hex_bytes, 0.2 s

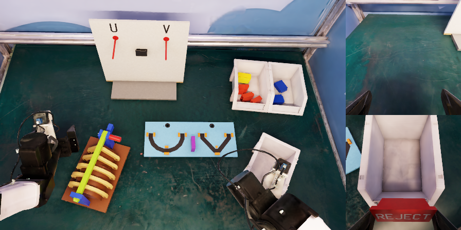R 271 773 185, 30 82 49, 87 -2 -50, 75. L -329 794 372, -12 47 88, 99 2 13, 97. Camera 859, 3 88 48, 100 -3 0

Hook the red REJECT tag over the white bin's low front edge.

7D880383D7F78087F247F800800800800800800000
